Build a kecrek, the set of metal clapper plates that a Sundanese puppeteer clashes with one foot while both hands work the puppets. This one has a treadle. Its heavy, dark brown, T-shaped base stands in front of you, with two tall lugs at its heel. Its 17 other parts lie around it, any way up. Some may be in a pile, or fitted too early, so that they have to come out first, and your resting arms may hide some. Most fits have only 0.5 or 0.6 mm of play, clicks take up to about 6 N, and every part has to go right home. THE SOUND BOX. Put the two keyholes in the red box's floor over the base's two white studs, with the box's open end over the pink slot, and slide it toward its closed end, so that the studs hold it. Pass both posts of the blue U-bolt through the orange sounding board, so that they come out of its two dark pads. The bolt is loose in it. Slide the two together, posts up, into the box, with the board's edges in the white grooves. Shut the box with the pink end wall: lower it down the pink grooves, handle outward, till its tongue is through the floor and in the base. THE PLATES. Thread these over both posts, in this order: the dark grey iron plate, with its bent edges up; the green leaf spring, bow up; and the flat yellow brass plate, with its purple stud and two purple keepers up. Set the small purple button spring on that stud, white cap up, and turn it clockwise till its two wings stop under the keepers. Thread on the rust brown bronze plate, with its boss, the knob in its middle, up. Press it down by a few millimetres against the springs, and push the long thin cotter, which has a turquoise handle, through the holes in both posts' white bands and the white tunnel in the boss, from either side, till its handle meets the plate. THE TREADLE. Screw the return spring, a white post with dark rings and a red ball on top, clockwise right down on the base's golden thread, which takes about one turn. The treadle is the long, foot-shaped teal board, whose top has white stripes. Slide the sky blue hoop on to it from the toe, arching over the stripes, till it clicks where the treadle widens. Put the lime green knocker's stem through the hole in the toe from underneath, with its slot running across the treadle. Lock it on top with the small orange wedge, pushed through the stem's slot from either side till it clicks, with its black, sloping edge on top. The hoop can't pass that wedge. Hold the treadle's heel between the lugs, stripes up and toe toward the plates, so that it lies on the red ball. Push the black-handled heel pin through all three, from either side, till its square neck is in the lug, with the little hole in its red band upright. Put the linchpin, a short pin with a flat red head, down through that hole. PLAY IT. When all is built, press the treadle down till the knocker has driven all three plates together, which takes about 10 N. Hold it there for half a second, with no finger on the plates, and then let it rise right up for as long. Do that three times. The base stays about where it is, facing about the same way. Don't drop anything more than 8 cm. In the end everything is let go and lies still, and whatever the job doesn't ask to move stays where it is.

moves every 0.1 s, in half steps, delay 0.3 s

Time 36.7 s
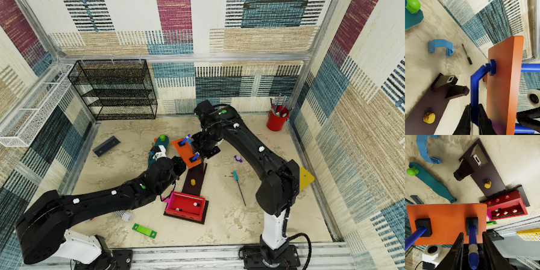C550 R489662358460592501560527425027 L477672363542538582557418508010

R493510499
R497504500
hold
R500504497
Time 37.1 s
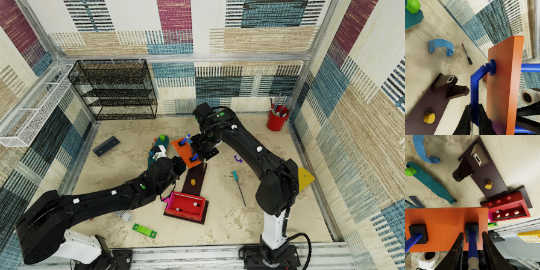C550 R487665358460592501560527425027 L477672363542538582557418508010

R500504497503500500474
R500504497503500500474
R501500498501500498491
R500500500501500498492
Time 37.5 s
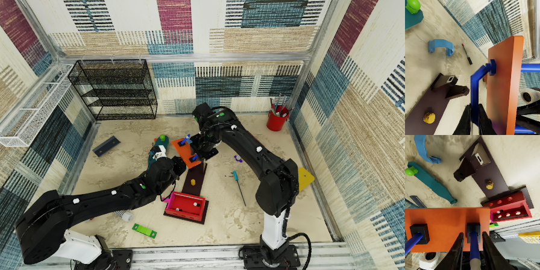C550 R487665359460592501560527425018 L477672363542538582557418508010

R500500500501498498492
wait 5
L499500502500500500514
L499500502500500500510
L499500502500500500507
L502496501
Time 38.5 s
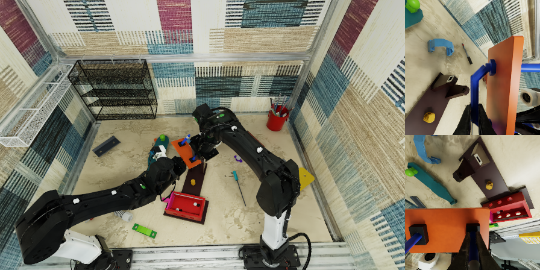C550 R487665358460592502560528425009 L477672363543538582557418508010

R496496499
R497496500
R497498500
R497498500 L489486475
